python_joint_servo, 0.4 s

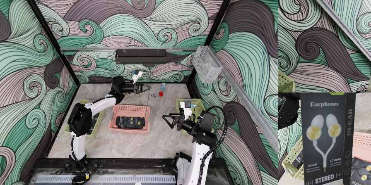R joints -26 41 51 -57 -74 -3, 190 -220 307, 60 78 -20, 50 -55 -67, 93. L joints -34 118 94 37 60 -59, 368 -124 340, -8 -99 11, -65 14 74, 58. Camera -133 -66 883, 65 1 -76, 0 -100 -1
right.servo_j([-0.458, 0.724, 0.893, -0.999, -1.288, -0.054])
right.gripper.move(0.093)
left.servo_j([-0.585, 2.066, 1.635, 0.641, 1.046, -1.034])
left.gripper.move(0.058)

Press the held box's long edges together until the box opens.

right.servo_j([-0.319, 0.662, 0.807, -0.731, -1.175, 0.203])
right.gripper.move(0.094)
left.gripper.move(0.051)
